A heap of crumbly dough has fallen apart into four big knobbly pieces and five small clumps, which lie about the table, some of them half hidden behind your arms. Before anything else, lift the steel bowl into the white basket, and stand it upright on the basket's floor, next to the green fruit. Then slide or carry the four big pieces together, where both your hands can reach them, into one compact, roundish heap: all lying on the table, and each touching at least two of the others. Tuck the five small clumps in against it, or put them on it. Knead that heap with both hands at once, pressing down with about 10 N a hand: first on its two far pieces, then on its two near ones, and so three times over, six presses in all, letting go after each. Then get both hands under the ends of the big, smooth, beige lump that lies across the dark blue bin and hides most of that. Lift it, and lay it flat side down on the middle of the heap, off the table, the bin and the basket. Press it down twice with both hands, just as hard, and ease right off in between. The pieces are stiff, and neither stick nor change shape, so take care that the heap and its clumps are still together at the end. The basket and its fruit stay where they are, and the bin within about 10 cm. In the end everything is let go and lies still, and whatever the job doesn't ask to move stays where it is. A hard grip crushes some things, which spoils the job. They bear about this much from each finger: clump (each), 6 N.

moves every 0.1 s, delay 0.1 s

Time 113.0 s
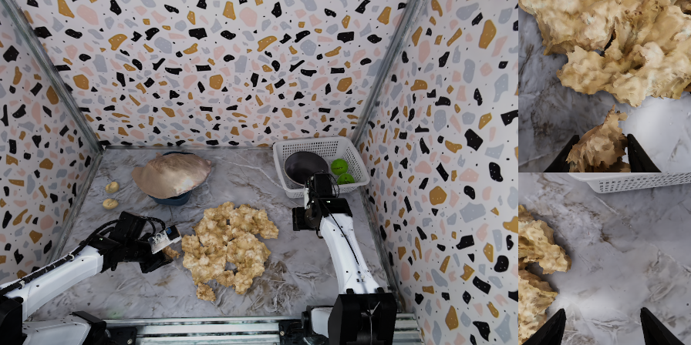C551 R546693356497592539600500506066 L440717331545586524547500412042

L513500485503508496500
L508494496504505496500
L507489502504503496500
L506489502504503496500
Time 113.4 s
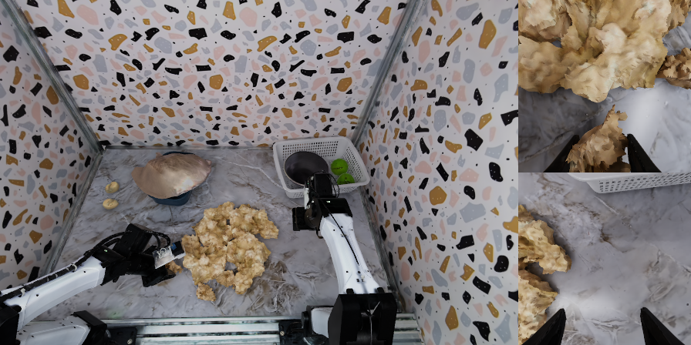C551 R546693356497592539600500506066 L442719327546586522543500410042

L505490501503503496500
L505490501503502496500
L505491501502502497500
L503494501
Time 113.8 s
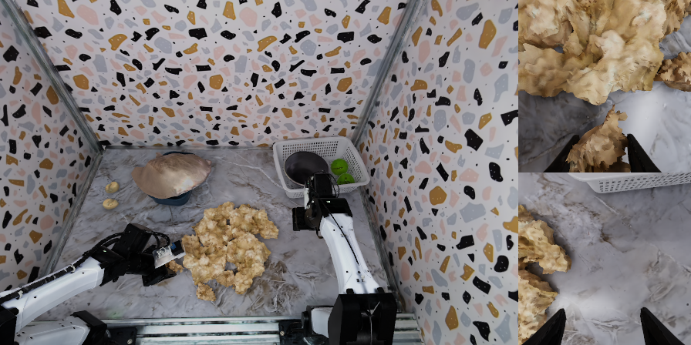C551 R546693356497592539600500506066 L442718327548585523542501409042

L502497500
L501498501
L501498501
L500498501
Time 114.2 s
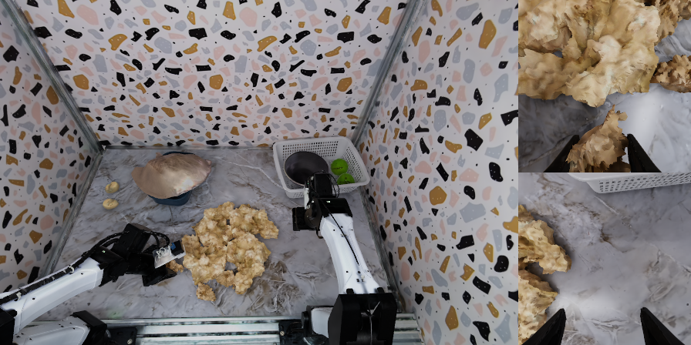C551 R546693356497592539600500506066 L443717327549584522541500409042

L500498502
L500498501
hold
hold
hold
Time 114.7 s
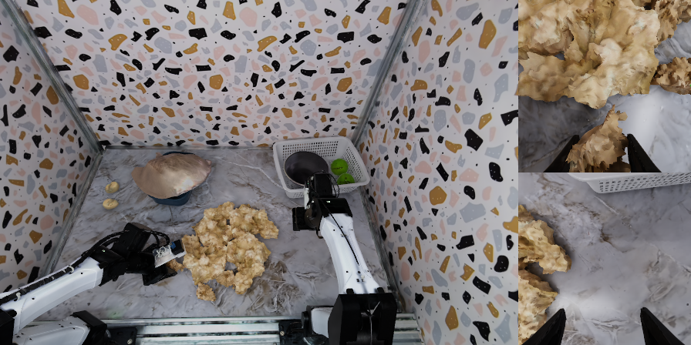C551 R546693356497592539600500506066 L443717327549584523541501409042

hold
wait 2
L500510500
L499519500501500501500
L500529500
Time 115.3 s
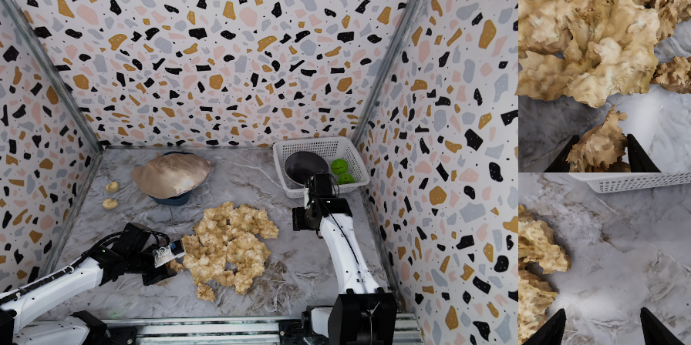C551 R546693356497592539600500506066 L443717328550584523541501409042

L499537498501500502500
L501529504
L504517512504499500500
L506508518505499500500
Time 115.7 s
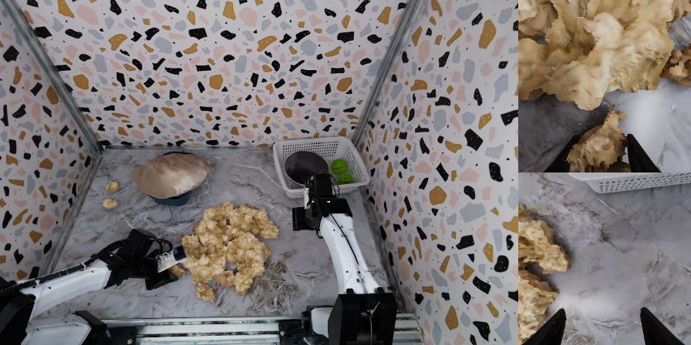C551 R546693356497592539600500506066 L444726327549585521540500408042

L506505519505499500500
L504503514504499500500
L503501511504499500500
L501502507503499501500
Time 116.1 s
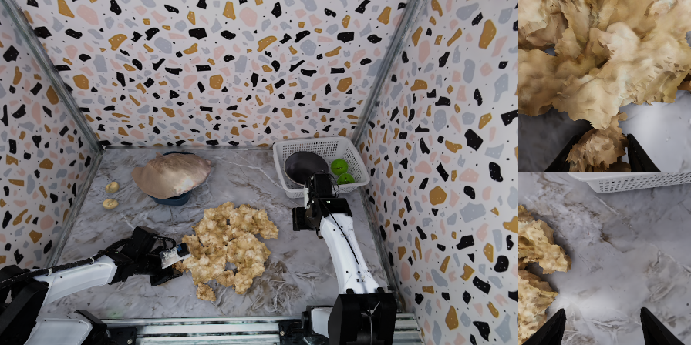C551 R546693356497592539600500506066 L445726331550583524540502409042

L499503504
L499504503
L499504503
L499504502501499501516
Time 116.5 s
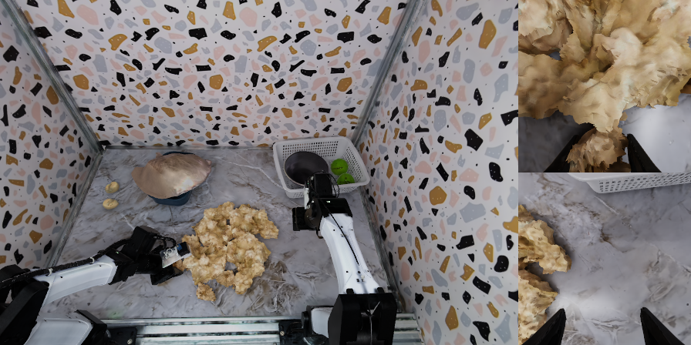C551 R546693356497592539600500506066 L445727331550583525541503409042

L499503502501499501516
L499502501500499501509
L498503498
L498503497
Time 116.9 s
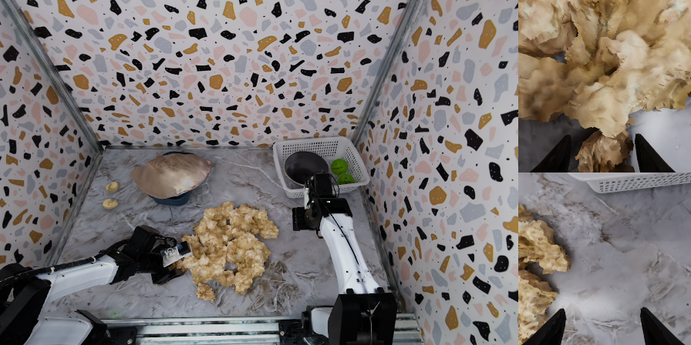C551 R546693356497592539600500506066 L445727332549583527541505409058

L498502497
L493491493
L488481489
L480469490498500500500
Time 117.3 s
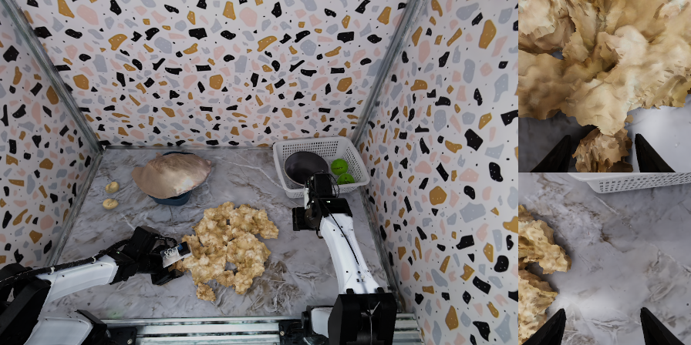C551 R546693356497592539600500506066 L444726331548584525541504409058

L475462493498500500500
L461474512496497500500
L451489526495496500500
L442500540494495500496
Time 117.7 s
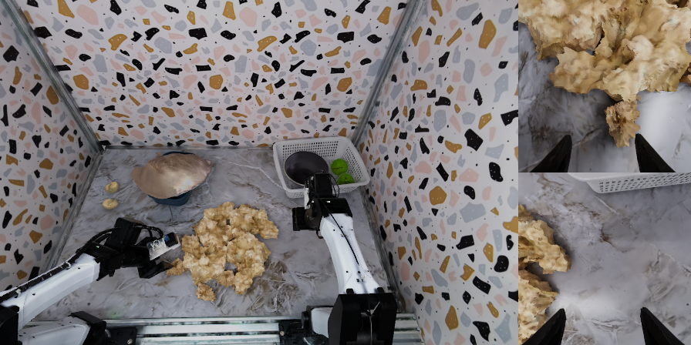C551 R546693356497592539600500506066 L432715338545583532550506413058

L442502546496496499500
L443496552499497498500
L444493555501497497500
L444493556501496497500
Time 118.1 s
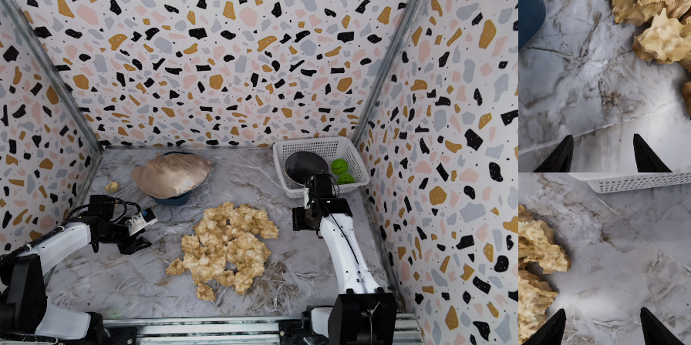C551 R546693356497592539600500506066 L410717358539586533560503420054

L444495555500495496500
L444496554500495496500
L443497553499494496500
L443497553499493495500
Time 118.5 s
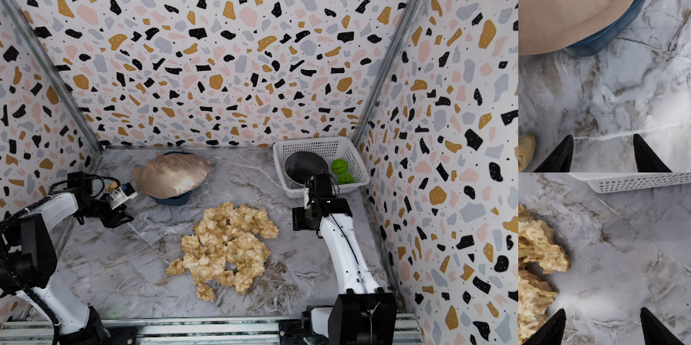C551 R546693356497592539600500506066 L389716380535585539568506427054

L443498552498492495500
L446498549497492494500
L450500545496492494500
L463501531496493493500
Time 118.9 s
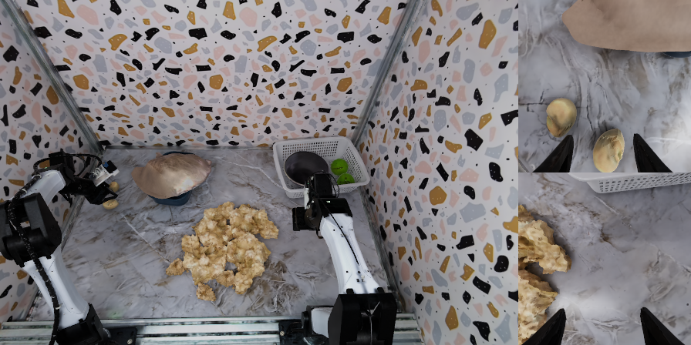C551 R546693356497592539600500506066 L367714402530584545575509434054

L475503518495494493500
L492505501494497492500
L500504495494498493500
L505505491495499493500
